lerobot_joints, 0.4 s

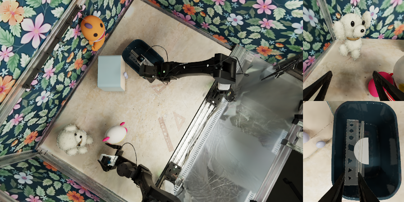R joints 25 108 74 -32 18 33, 416 -169 82, 48 -11 -87, -21 -98 1, 30. L joints 3 93 18 59 -4 0, 385 342 101, 95 13 -29, 12 -99 -3, 92. Camera 255 56 1088, 5 -9 -99, -86 -51 0
{"right_j1.pos": 25.4, "right_j2.pos": 107.6, "right_j3.pos": 74.1, "right_j4.pos": -31.9, "right_j5.pos": 17.6, "right_j6.pos": 33.1, "right_grip.pos": 33, "left_j1.pos": 3.1, "left_j2.pos": 93.1, "left_j3.pos": 17.8, "left_j4.pos": 58.7, "left_j5.pos": -3.7, "left_j6.pos": 0.1, "left_grip.pos": 100}

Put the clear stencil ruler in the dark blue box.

{"right_j1.pos": 24.9, "right_j2.pos": 111.7, "right_j3.pos": 70.3, "right_j4.pos": -23.2, "right_j5.pos": 19.4, "right_j6.pos": 33.5, "right_grip.pos": 27, "left_j1.pos": 3.1, "left_j2.pos": 93.1, "left_j3.pos": 17.8, "left_j4.pos": 58.7, "left_j5.pos": -3.7, "left_j6.pos": 0.1, "left_grip.pos": 100}
